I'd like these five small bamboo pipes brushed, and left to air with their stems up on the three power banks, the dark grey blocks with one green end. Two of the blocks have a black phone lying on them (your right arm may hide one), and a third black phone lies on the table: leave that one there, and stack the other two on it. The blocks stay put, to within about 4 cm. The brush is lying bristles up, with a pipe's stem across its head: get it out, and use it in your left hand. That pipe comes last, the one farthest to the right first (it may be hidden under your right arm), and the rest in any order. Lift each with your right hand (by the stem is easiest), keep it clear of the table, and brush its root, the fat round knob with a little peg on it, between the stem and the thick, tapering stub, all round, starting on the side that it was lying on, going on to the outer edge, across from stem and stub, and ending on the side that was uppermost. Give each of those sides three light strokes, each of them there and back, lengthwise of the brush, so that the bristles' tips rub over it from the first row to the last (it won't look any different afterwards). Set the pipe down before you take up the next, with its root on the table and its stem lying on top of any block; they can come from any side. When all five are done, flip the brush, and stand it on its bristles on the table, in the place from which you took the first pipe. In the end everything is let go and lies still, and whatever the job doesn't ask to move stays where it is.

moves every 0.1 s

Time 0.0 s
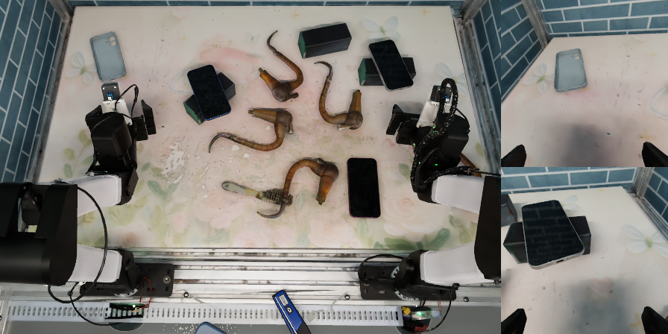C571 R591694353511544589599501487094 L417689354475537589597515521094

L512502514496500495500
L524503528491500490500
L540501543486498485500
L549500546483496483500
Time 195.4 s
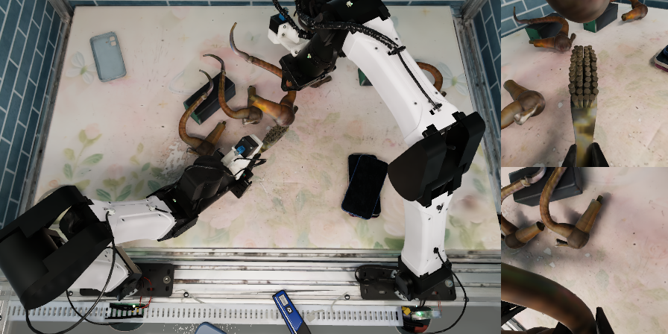C571 R512669353461592503574530560020 L498691323564541565569504428014

R471515482485461533490 L518511459456503465490
R470510483489463538490 L517506457453504467490
R475508484492468540490 L514500457453505470490
R477507487495472542490 L512495458454506472490
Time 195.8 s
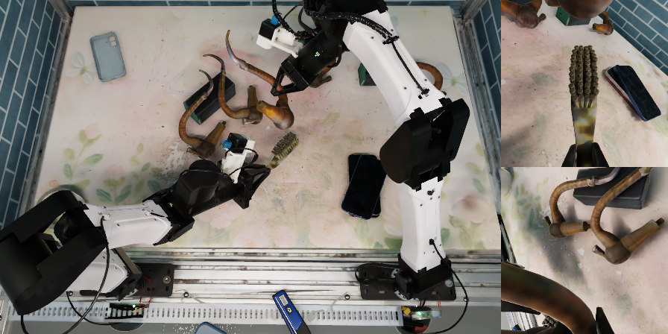C571 R506670351437575481538552577020 L503689313580538546559452435014

R485511488495480536490 L506497465461506480490
R492517487494486530490 L501501471467505487490
R497521487493491521490 L497504481477504494490
R499519487494494515490 L494508488483503498490
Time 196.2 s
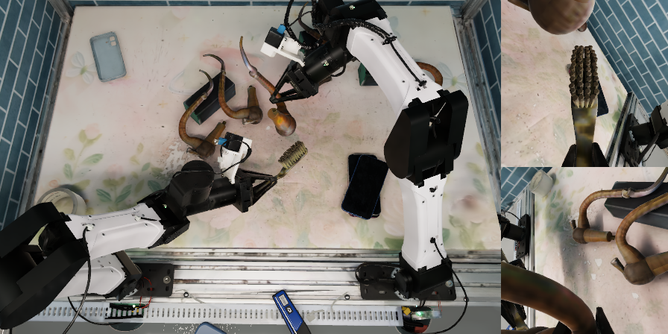C571 R506674348424558470515559579020 L506683306589532532545427448014

R499512488495496511490 L492512495488501502490
R500508488495498509490 L491513498491500503490
R499501490495499508490 L493513498494500504490
R499496493496499507490 L494512498495500504490
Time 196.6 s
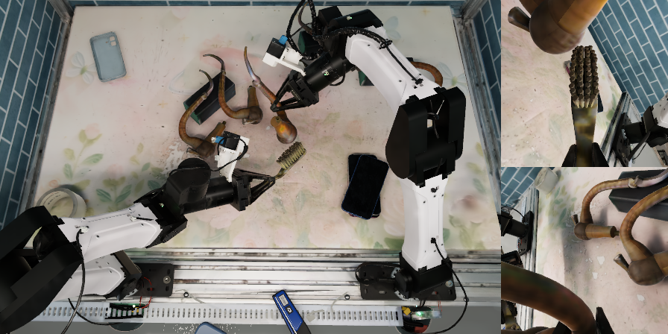C571 R506679346423555468511561578020 L505682306590532530543424452014

R499493495497499506490 L495514498496500504490
R499493494496500506490 L495513499496500504490
R499494494496500505490 L495513499496500504490
R499494494496500505490 L495513499496500504490
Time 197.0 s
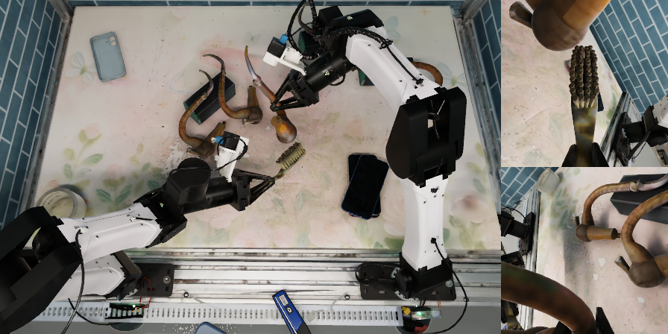C571 R506678346422554468510561578020 L505683306589533530544423453014

R500496494496500504490 L496512499497500504490
R500498495496500503490 L497510499498500503490
R500500496497500502490 L498508499
R500500497 L498506499
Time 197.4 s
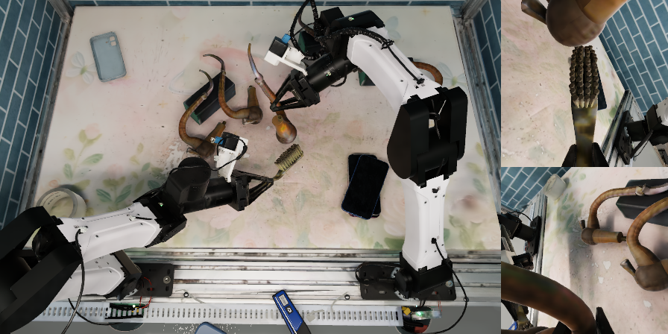C571 R505677345420550467507563577020 L504684306589535530545423454014

R500501498 L499505499
L499505499
L499504499
L499503499
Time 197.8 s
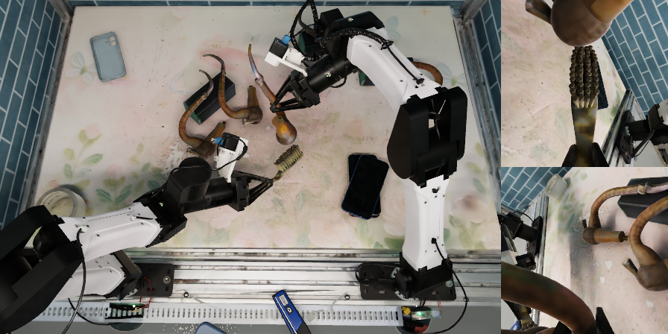C571 R505677345420550466507564576020 L504685306589536529546423455014

L499502499
hold
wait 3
L499498503501499499490
L497497506501497499490
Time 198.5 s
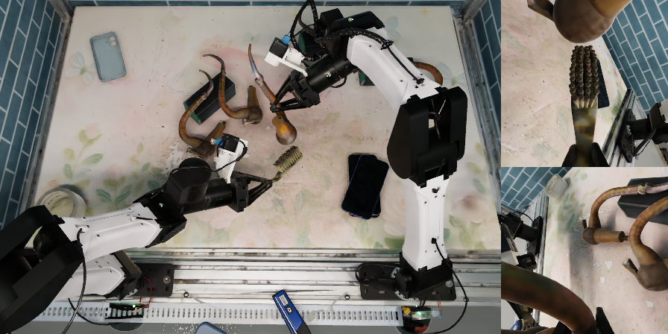C571 R505677345420550466507564576020 L503686306588537529547424455014

L496494508501497499490
L495491509
L496491507
L498490505
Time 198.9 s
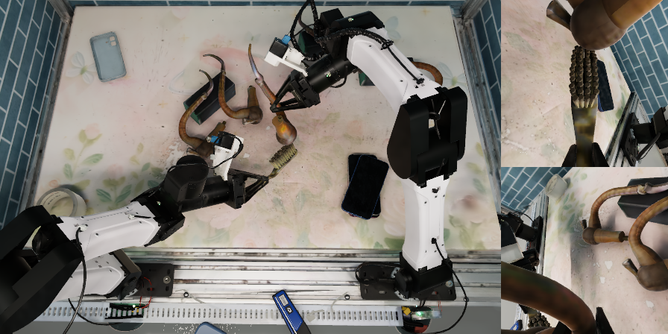C571 R505677345420550466507564576020 L502687308587538532549424457014

R496500496500498499490 L501488502502501498490
R491500492500497499490 L501488502502501497490
R478500480500492499490 L502488502502501497490
R466501469500488499490 L502487502502501497490
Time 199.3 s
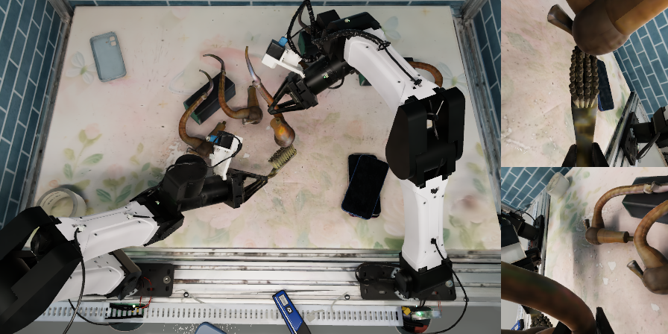C571 R503677342421549463505565576020 L501686308587538531548424457014

R465500466500488500490 L502489502502501497490
R470500471501489500490 L502491502
R491501493501497500490 L502493503
R508501510501503500490 L502494504
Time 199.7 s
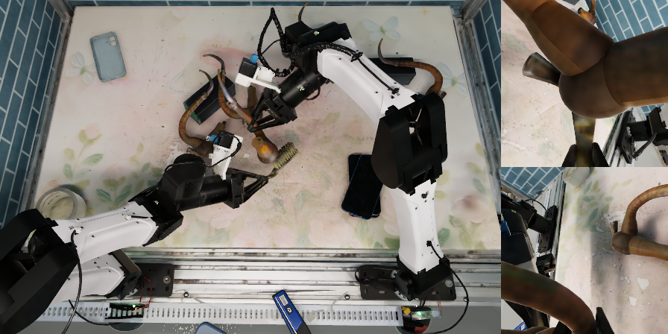C571 R493677333426549455496565576020 L501685307588536530547423456014

R525501527501509499490 L502494504
R536502537501512499490 L501495503
R535503534501512499490 L500497503
R530503527501509499490 L499499502
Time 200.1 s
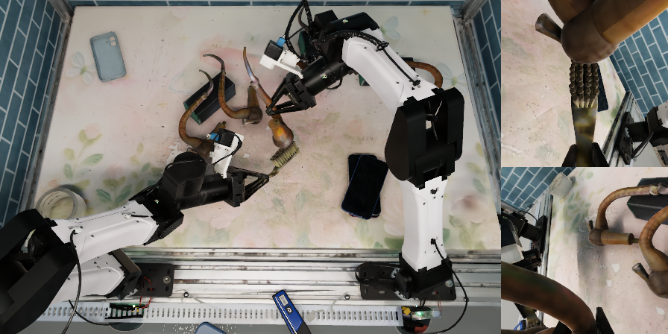C571 R505676344420549465506565576020 L502684308589535530546423455014

R508503508501502499490 L499499502
R490504492501496498490 L499499502
R472504476501490498490 L499499502
R462504465501486498490 L499499502
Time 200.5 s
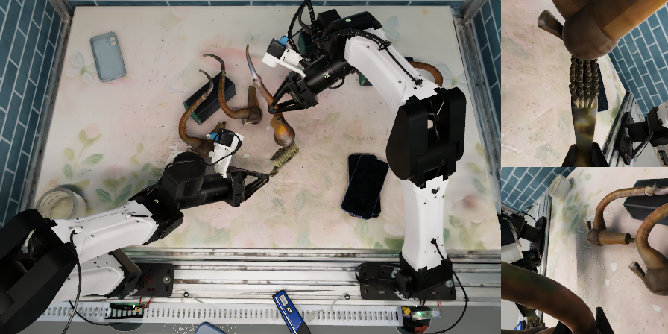C571 R502676342421548463504565576020 L502684308588535530546423456014

R464504466501487498490
R472504472501490498490
R493504494501497498490
R509505510501502498490
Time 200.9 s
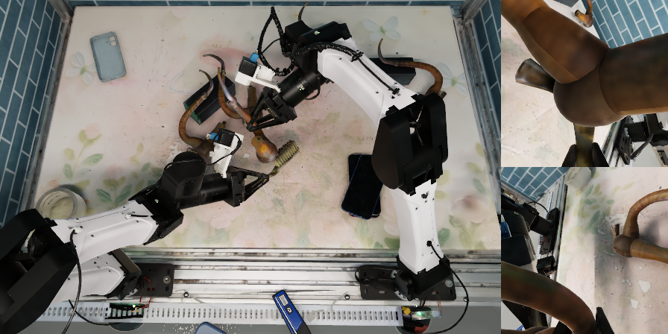C571 R493676333425548455496565576020 L502684308589535530546423455014

R527505527501509498490
R538505538502512498490
R538506535502512497490
R532506528502509497490 L500500499
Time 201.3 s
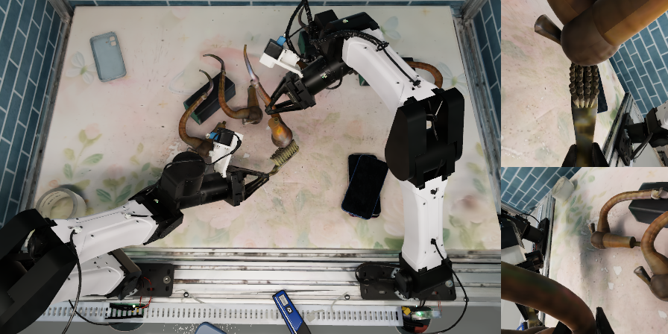C571 R504675344419547465506565575020 L502683308589535531545423455014

R509507507502502497490
R492507492502496497490 L499501499
R474508476502490496490 L499501499
R463508465501486496490 L499501499
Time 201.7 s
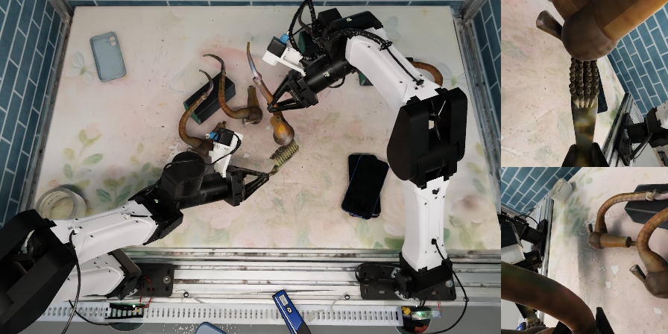C571 R502675342420547464504565576020 L502683308589534531545423455014

R466508466501486496490
R473508471501489497490
R494508493501496497490
R510509510501502497490
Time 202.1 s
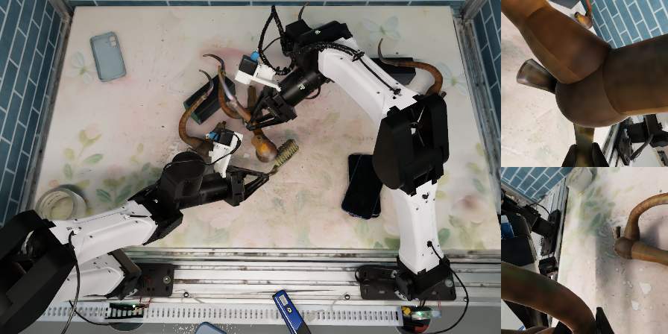C571 R493675333424547455495565576020 L502683308589535531546423455014

R527509527501508496490 L500501500
R539509537501512496490
R538509535501512496490
R532509528501509496490
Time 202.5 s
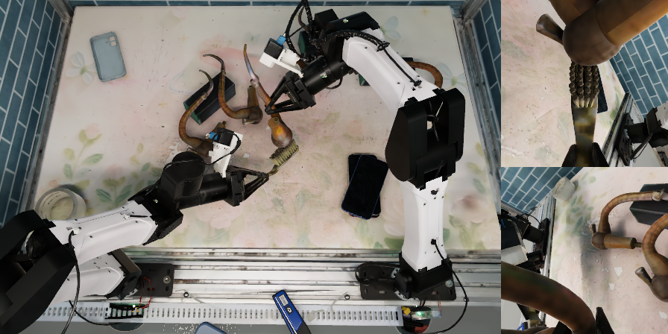C571 R504675344419547465505565576020 L502683308589535531546423455014

R516510513501504494490 L504500498500499498490
R504510504500500491490 L509499498500497495490
R497507509504501484490 L513497493494497490490
R494504519509503478490 L515495490488498486490
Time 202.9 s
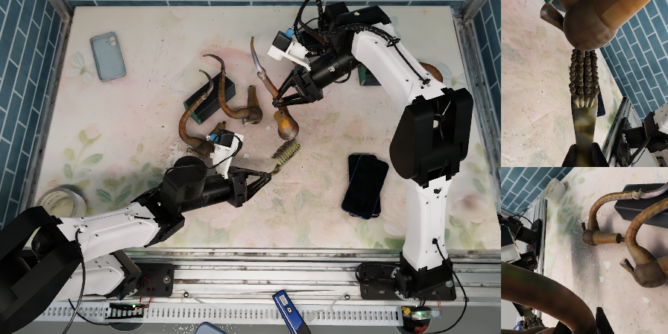C571 R506673347421553470511562578020 L503682308589531533543421457014

R489496535518511473490 L511485490479500481490
R488490547524518471490 L506478492473502478490
R488480554530528474490 L500467497471505476490
R489463560536535479490 L495461501469506475490
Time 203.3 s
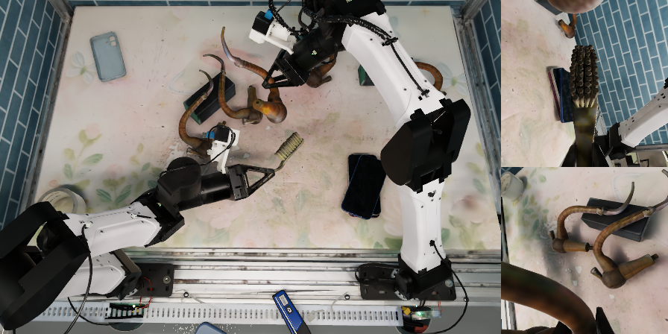C571 R501667356434575493534538586020 L504676309593518531526407476014

R495447556539541488490 L490453503471508476490
R499434551541545497490 L489444503473510477490
R506432540538547506490 L489437503477512479490
R507430536538547513490 L489437502479513481490
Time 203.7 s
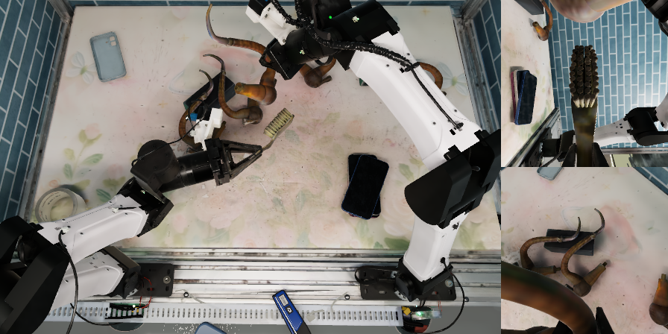C571 R502652360446576537564508576020 L498659314596501528503400496014

R509439525533541516490 L489448499483513486490
R510446516529535518490 L488458499485513490490
R510455511523526516490 L490472502489510494490
R509461509519520513490 L492482505492508497490
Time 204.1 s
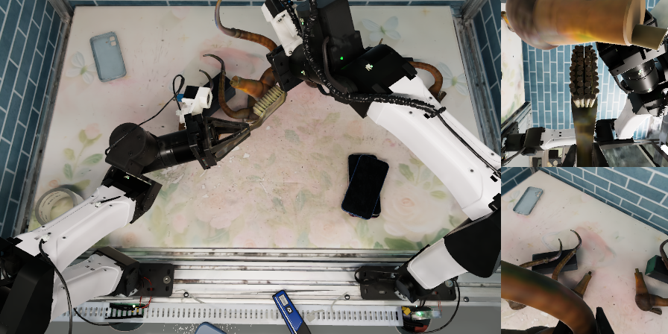C571 R505644356453563562581502559020 L493645318597492523491401505014

R506465512516515511490 L495492504493507499490
R503470512514511509490 L497497505494505500490
R500475515512509508490 L501501503494505500490
R498477516511508507490 L503503502495505501490
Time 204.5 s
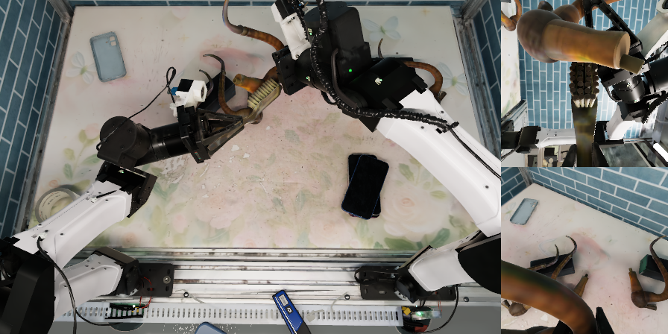C571 R507642354455559567584502555020 L491643319597491522489401507014

R497477517511507506490 L504503500495504501490
R497477517511506506490 L504501500496504501490
R496477517511506506490 L504501501496503501490
R496477516511506506490 L504501501496503501490
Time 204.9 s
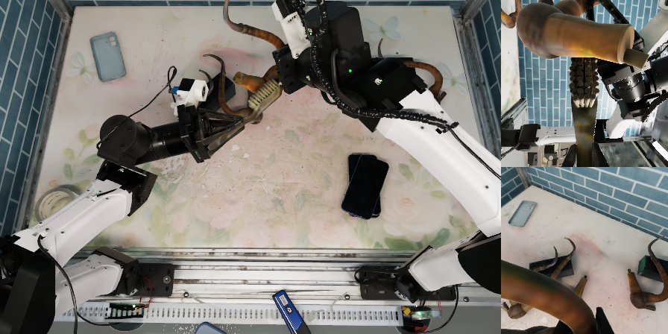C571 R507641355456558568585502553020 L491642319597491520489401507014

R496479515510505506490 L504503501496503501490
R496482513508504505490 L503506500495502501490
R497486510506503504490 L502507500496501501490
R497490507505502503490 L501504500
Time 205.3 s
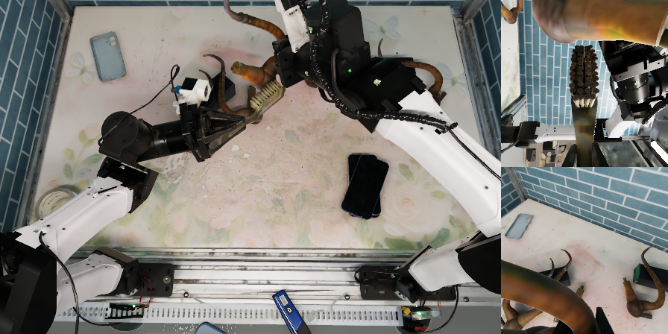C571 R507637357457552573587501550020 L492643319598492519490401510014

R497493505503500502490 L501502500
R497496503
R498499501
hold
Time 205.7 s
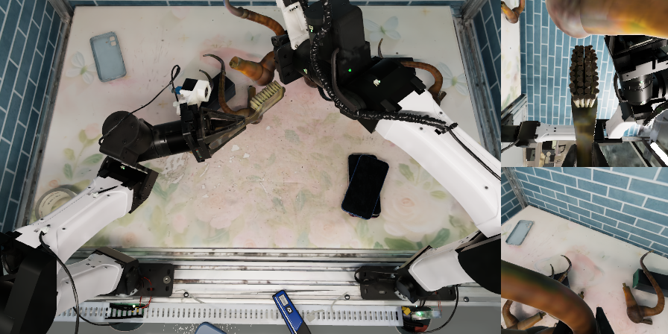C571 R507636358456550575587502550020 L492643319598493519490401511014

hold
hold
hold
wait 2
R500503501
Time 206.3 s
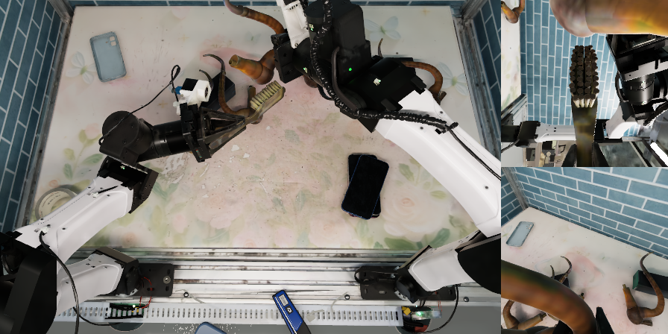C571 R507635358456549575587502550020 L492643319598493519490401511014

R500504500
R500503500
R501502500
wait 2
L497502504500498500490
L494503509500497500490
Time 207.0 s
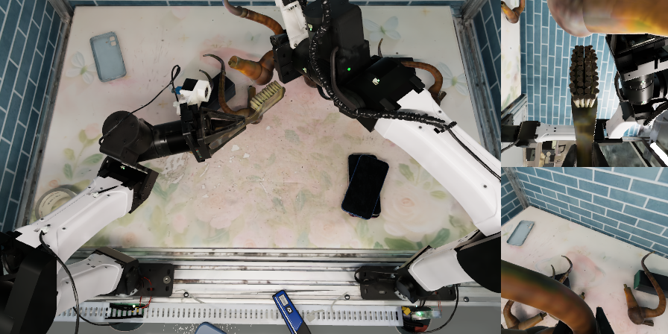C571 R506636358456550575587502550020 L492644320598493519491401512014

L492503511
L490502512
L492498507
L495495503503500499490
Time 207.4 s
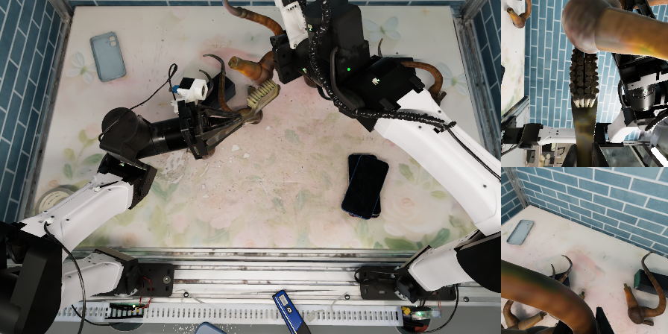C571 R506636358456550574586502550020 L490646322598494520491401513014

R495500496500499500490 L496494503
R491500492500498500490 L497494503
R480500484500495500490 L497494503
R468500475500491500490 L497494503
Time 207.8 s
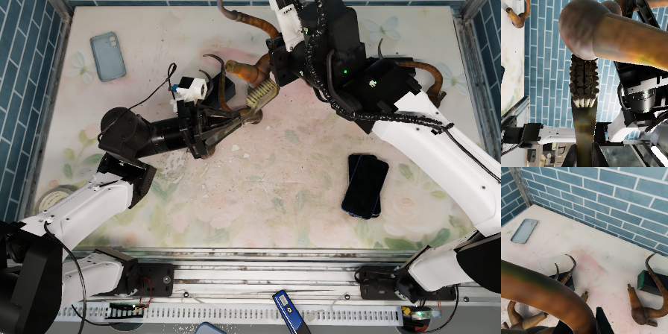C571 R503636356453550573585502553020 L490646322598494520491401512014

R468500474500491500490 L497495503
R474500477500493500490 L498497503
R493500493500498500490 L498499503
R507500505500502500490 L499500503
